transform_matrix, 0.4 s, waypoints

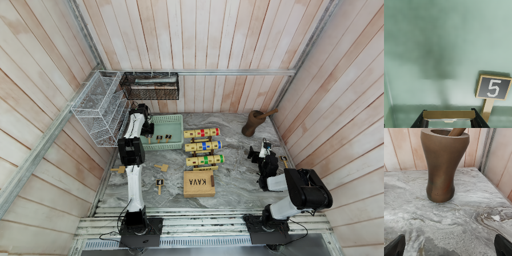R 366 -346 109, 96 -18 -23, -18 -98 1, 93. L 524 341 61, 15 1 -99, 7 -100 0, 43. Camera -118 62 904, 63 -1 -77, -2 -100 0
right matrix: 0.227 -0.180 0.957 0.366 -0.033 -0.984 -0.177 -0.346 0.973 0.009 -0.229 0.109; gripper: 0.093
left matrix: 0.986 0.071 0.151 0.524 0.070 -0.997 0.014 0.341 0.152 -0.003 -0.988 0.061; gripper: 0.043

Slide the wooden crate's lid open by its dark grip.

right matrix: 0.226 -0.180 0.957 0.366 -0.033 -0.984 -0.177 -0.346 0.973 0.008 -0.229 0.109; gripper: 0.044
left matrix: 0.986 0.071 0.153 0.524 0.070 -0.997 0.014 0.341 0.153 -0.003 -0.988 0.065; gripper: 0.062
